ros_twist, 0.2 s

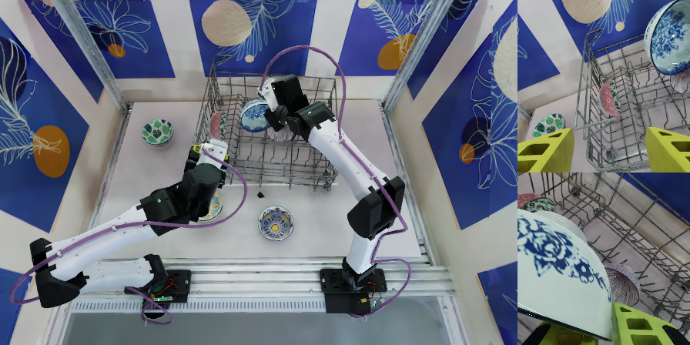R 445 -65 302, 72 24 -65, 52 -81 27, 7. L 272 112 338, 97 -5 -24, -13 -93 -33, 45. Camera -160 -20 960, 51 1 -86, -1 -100 -1

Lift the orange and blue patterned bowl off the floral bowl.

right_twist: {linear: {x: 0.077, y: -0.149, z: -0.008}, angular: {x: -0.47, y: -0.21, z: -0.27}}
right_gripper: {position: 0.000}
left_twist: {linear: {x: -0.056, y: 0.072, z: -0.120}, angular: {x: 0.01, y: 0.71, z: -0.23}}
left_gripper: {position: 0.046}
